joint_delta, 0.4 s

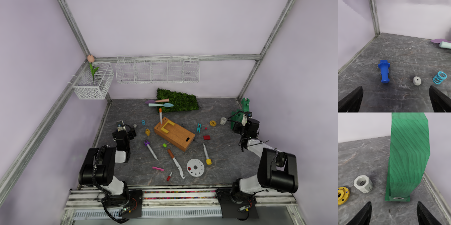R joints -15 84 37 18 1 0, 397 -425 121, 82 -27 -50, -30 -95 2, 61. L joints -3 90 21 51 -14 -6, 390 350 102, 92 25 -31, 27 -96 2, 91. Camera -113 59 888, 63 -1 -78, -2 -100 0

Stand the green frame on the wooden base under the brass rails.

R480535581467488511499
